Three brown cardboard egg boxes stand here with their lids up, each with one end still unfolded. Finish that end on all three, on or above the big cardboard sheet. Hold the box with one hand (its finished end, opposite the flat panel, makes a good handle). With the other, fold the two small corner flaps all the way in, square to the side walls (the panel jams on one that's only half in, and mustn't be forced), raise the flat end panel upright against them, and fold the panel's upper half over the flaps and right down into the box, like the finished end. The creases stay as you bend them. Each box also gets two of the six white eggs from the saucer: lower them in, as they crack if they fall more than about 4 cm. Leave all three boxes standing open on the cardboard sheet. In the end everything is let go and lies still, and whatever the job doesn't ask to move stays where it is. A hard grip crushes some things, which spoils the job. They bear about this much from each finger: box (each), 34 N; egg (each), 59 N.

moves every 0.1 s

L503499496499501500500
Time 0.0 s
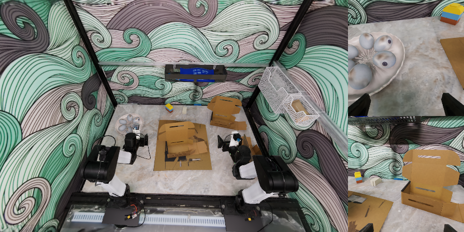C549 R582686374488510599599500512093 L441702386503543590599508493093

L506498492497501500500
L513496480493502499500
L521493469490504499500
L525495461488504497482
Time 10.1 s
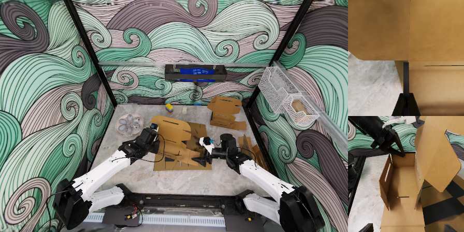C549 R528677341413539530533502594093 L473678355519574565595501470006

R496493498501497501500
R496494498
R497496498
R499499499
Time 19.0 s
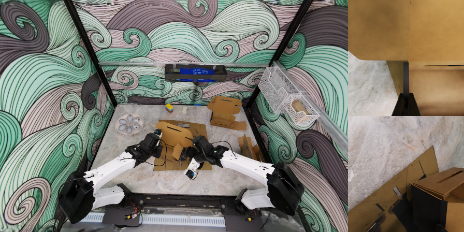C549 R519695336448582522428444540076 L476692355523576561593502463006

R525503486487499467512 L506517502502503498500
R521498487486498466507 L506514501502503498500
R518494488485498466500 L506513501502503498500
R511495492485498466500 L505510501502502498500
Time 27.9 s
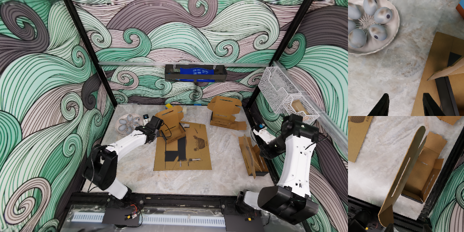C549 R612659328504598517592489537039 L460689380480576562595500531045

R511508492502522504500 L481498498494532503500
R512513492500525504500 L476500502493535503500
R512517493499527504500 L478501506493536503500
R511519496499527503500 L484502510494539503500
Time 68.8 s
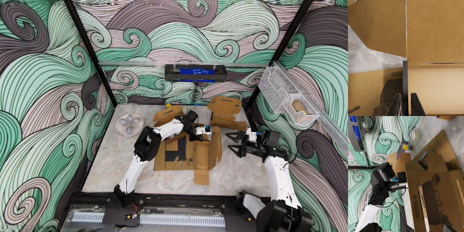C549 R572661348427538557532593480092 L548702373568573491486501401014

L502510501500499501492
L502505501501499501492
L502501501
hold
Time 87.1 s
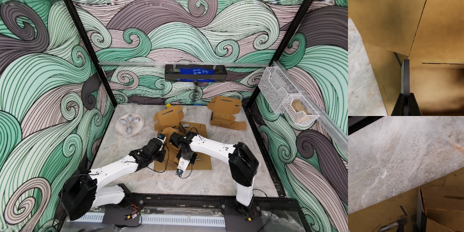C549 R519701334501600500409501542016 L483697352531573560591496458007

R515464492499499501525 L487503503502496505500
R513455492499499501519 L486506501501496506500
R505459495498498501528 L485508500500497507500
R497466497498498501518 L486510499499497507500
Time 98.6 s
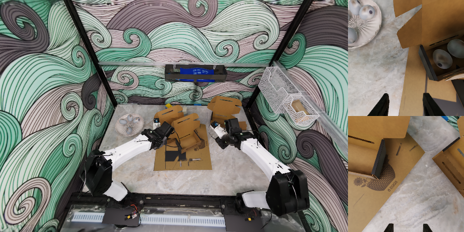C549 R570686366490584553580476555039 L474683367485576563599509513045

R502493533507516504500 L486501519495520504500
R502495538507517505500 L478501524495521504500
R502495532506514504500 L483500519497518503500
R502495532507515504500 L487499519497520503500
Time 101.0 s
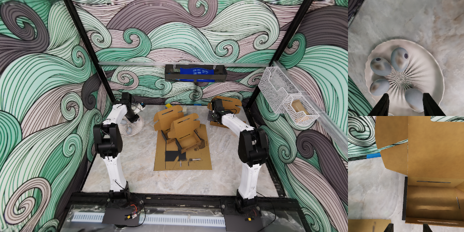C549 R573690416515575565598500478039 L429691412499591541568531433045

R502504507501506499500 L501519518497509502500
R502504506501505498500 L501520516496508502500
R502504506500504498500 L500520512496507501500
R501503506501503498500 L501517509497505501500
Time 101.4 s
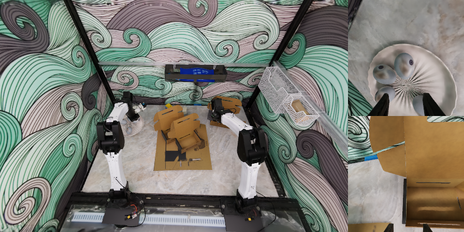C549 R573691417516575564597501475039 L428694417498592539562532428045

R501503504501503497500 L501516507497505500515
R501503503501502497500 L502515508497504500515
R501503503501502497500 L502515510497504500508
R501503503500502497500 L502516509497504500500
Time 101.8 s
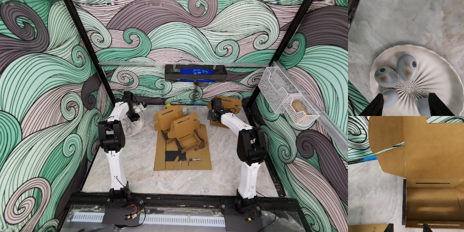C549 R573691417517575564597500474039 L427696419496592538558533426059

R501503503 L503516506497503499500
R501501503 L503514503498503498500
L504512503498502498500
R501498501 L504510503499501498500
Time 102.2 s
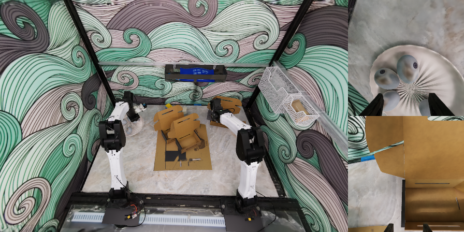C549 R573692418519574564596498473039 L427697419496593537557533424059

L504510503499501497500
L505511503499501497500
L505510503499501497500
L504506503
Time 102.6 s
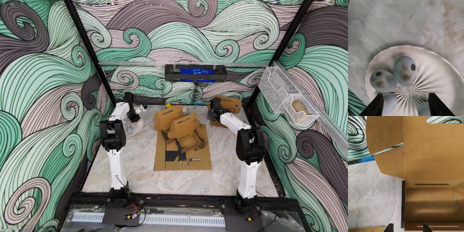C549 R573691418520574564596498473039 L427700419497594535557530424059

L504501503
L503497503
L501497502
L501497502
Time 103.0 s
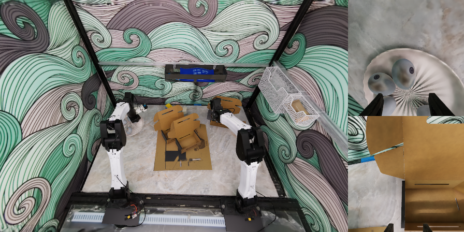C549 R573691418520574564596498473039 L428700420499594535557530423059

L500498502
L500498501
L500498501
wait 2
L499501501
L498504502
L496513505498499500500
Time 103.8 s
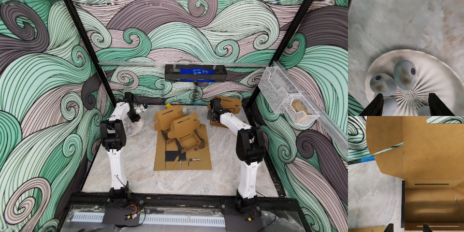C549 R573691418520574564596498473039 L428700421499593536557531424059

L495521508497499500500
L495531509495499500500
L495537505493499500500
L497532503494500500500
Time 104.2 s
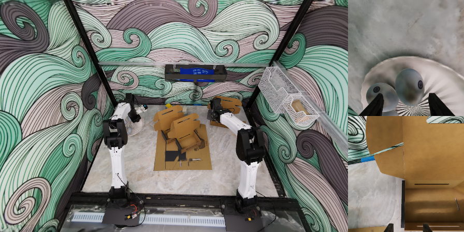C549 R573691418520574564596498473039 L427707424499594534557529423059

L498525502495500500500
L498516500496500500500
L498511499
L498510496497500500500
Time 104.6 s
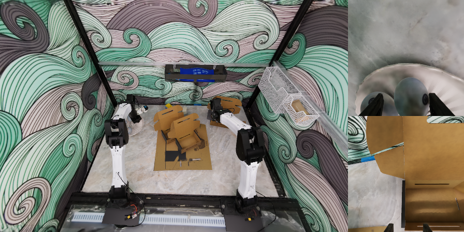C549 R573691418519574564596498473039 L427710426499594533557528423059

L499509494496500500500
L499510494496500500477
L499509494496500500477
L499509494497500500487
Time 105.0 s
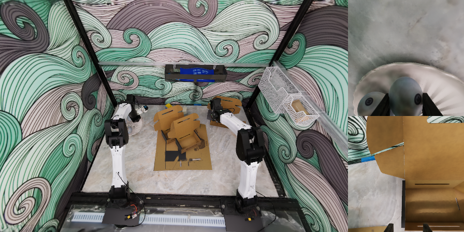C549 R573691418519574564596498473039 L427711426499594533557527423040

L498509495497500500500
L499509495
L499509495
R500502502 L499505495498500500506
R499504504 L499501495
R498510510 L499492494500500501500
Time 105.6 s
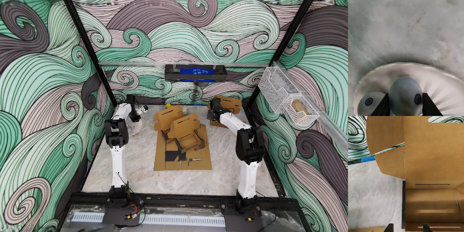C549 R573692419519574564596498473039 L427711426499594533557527423040

R498514515 L499482494502499501500
R499518518 L500468489505501501500
R501520518 L500455485507502501500
R502516516 L503446476509506500500
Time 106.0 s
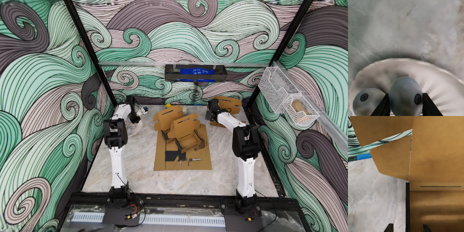C549 R572699423519576562596497473039 L427710421499595531556526421040

R503512515 L504438476513509500500
R503505513503500501500 L506437483516510499500
R503502511504500501500 L508439485518512499500
R505502510503500500500 L510446483518514498500
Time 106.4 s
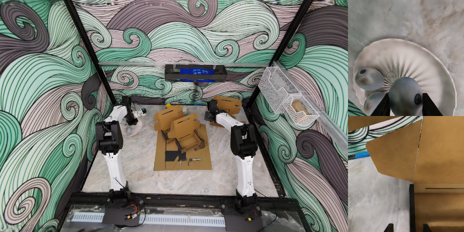C549 R571703425518576563596498474039 L427701410503594534550528418040

R506503509503500500500 L512452474517516498500
R506504508 L510456483515513499500
R506503507 L515455485516515499500
R505501506 L519457485517516499500
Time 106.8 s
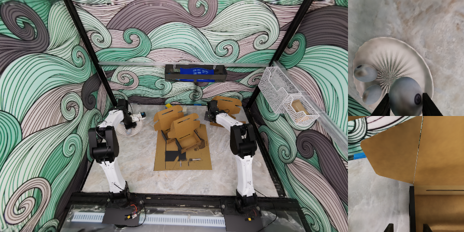C549 R572704426518576563596499474039 L429696400509592538539532414040

R505500506 L524460475516518499500
R505499506 L520462484514514499500
R505499506502500499474 L526463489514515500500
R505499505502500499474 L532467489514516501500
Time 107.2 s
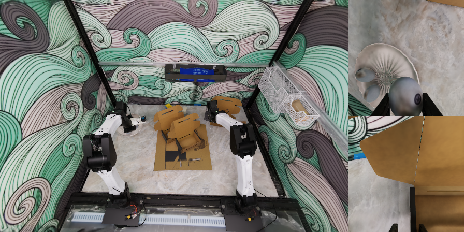C549 R572704426518575563596499474022 L433691392514590541528536411040

R505498505502500499485 L541472479512518502500
R505498504 L535472486511514501500
R505499503 L535471490512514501500
R503500502 L537474489511513502500
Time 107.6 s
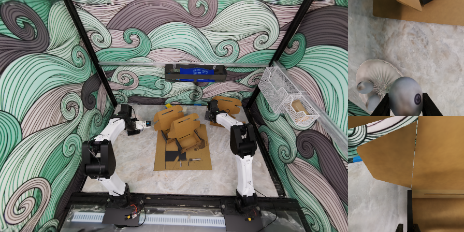C549 R573704427518574564596499473014 L443690385518590541515539409040

R502501501 L542477482510515502500
L538477486510513502500
R500502499499500500491 L534476487511512502500
R500501499499500500491 L534477486511512503500
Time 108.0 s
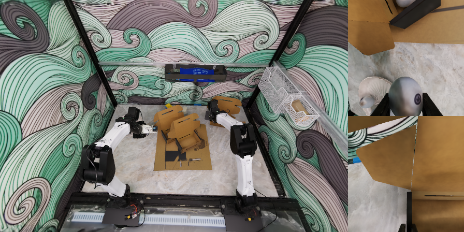C549 R573704428518574565596499474007 L455689379522589539500540408040

L539479482511513504500
L534478487511511503500
L532478487511511502500
L532478487510511502500
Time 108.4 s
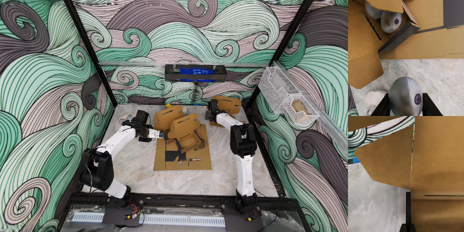C549 R573704428519574565596499474006 L465688373523590538486542410040

R500501499499500500506 L537479483510512502500
L534479485510511501500
L532480483509510501500
L532481483509510501500
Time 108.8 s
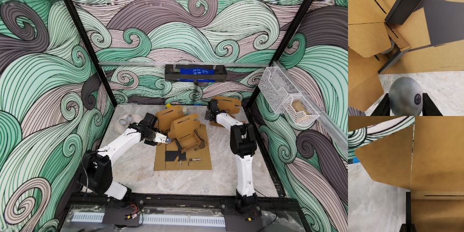C549 R573704428519574565596499474006 L476688367525589537472543414040

L537480480509512502500
L532481483508510501500
L532481486508510500500
L534481489508510500500
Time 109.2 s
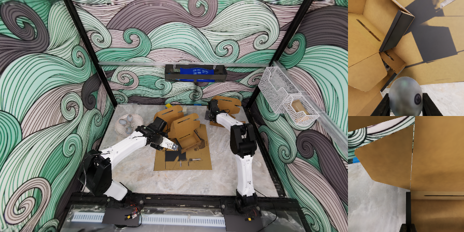C549 R573704428519574565596499474006 L487688360526590535459543420040

L540481490508512500500
L547484498508515500500
L548488507507516500500
L544489513507516500500
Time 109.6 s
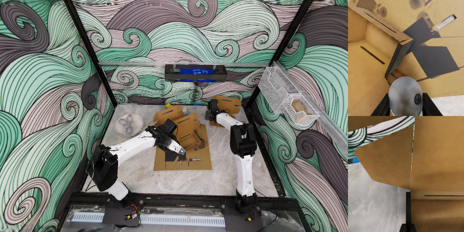C549 R573704428519574565596499474006 L499689358528591531445541427040

L544490520507516499500
L544489524507517498500
L546490527507518497500
L538488519506516497500
